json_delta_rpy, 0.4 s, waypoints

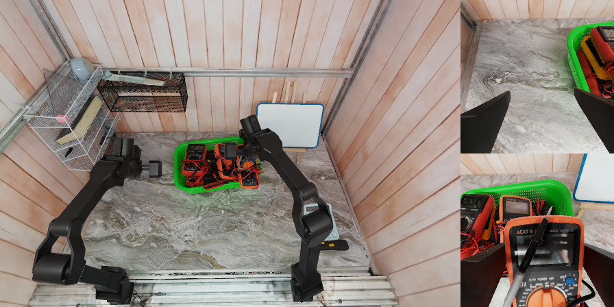R 444 -126 208, 52 18 -84, 11 -98 -14, 76. L 393 275 184, 60 1 -80, 1 -100 -1, 85. Camera -116 -59 907, 63 -1 -78, -1 -100 0

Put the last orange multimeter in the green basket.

{"right": {"position": {"x": 23.6, "y": -0.2, "z": 10.5}, "rotation": {"roll": 1.4, "pitch": -1.1, "yaw": -0.1}, "grip": 0.42}, "left": {"position": {"x": -3.1, "y": 6.6, "z": -0.2}, "rotation": {"roll": 0.0, "pitch": -0.1, "yaw": -0.1}, "grip": 1.00}}
